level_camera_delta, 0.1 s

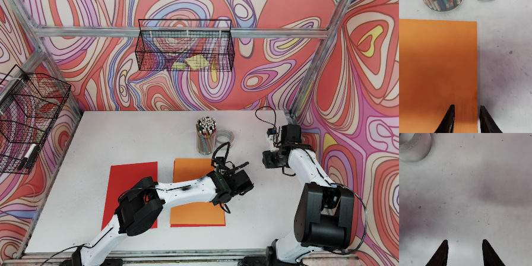R 288 778 497, -7 89 45, 99 1 14, 41. L 85 847 427, 1 81 59, 100 -2 1, 29. Camera 894, 1 77 64, 100 -1 0

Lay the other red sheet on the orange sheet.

R500500500500500500501 L469455501502498496501
